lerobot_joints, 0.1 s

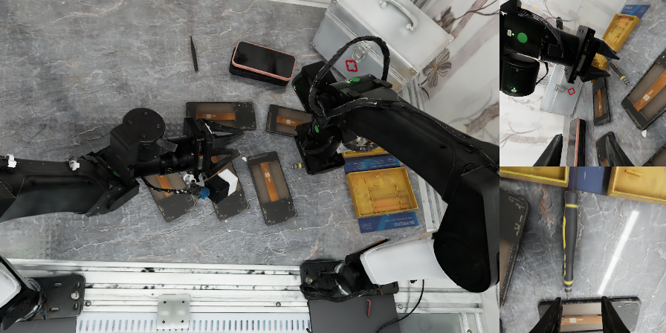R joints 19 90 57 -60 5 96, 236 -236 62, -3 -10 -99, -97 -22 6, 36. L joints -46 99 34 52 27 71, 246 -66 135, 26 -94 -21, -46 7 -88, 42. Camera -8 10 707, 34 -17 -93, -6 -99 15
{"right_j1.pos": 18.7, "right_j2.pos": 90.0, "right_j3.pos": 56.9, "right_j4.pos": -59.5, "right_j5.pos": 4.7, "right_j6.pos": 96.2, "right_grip.pos": 38, "left_j1.pos": -45.9, "left_j2.pos": 98.9, "left_j3.pos": 34.3, "left_j4.pos": 51.7, "left_j5.pos": 26.5, "left_j6.pos": 70.8, "left_grip.pos": 45}

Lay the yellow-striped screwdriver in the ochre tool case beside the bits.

{"right_j1.pos": 23.9, "right_j2.pos": 92.4, "right_j3.pos": 57.8, "right_j4.pos": -58.8, "right_j5.pos": 15.4, "right_j6.pos": 105.5, "right_grip.pos": 38, "left_j1.pos": -45.9, "left_j2.pos": 98.9, "left_j3.pos": 34.3, "left_j4.pos": 51.7, "left_j5.pos": 26.5, "left_j6.pos": 70.8, "left_grip.pos": 45}
